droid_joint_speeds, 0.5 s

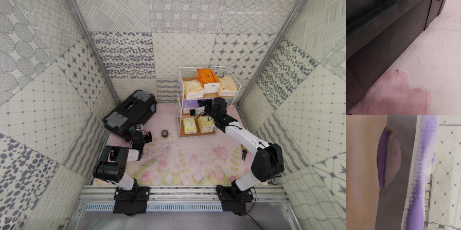R joints 21 92 74 4 -5 -93, 477 -106 301, 87 42 -25, 22 12 97, 4. L joints -6 90 22 40 -10 -6, 378 289 62, 88 6 -47, 9 -100 3, 93. Camera -119 76 892, 63 -1 -77, 0 -100 1

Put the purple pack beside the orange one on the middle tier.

[-0.01, 0.00, 0.00, 0.00, -0.01, 0.00, 0.95, 0.00, 0.00, 0.00, 0.00, 0.00, 0.00, 0.00]
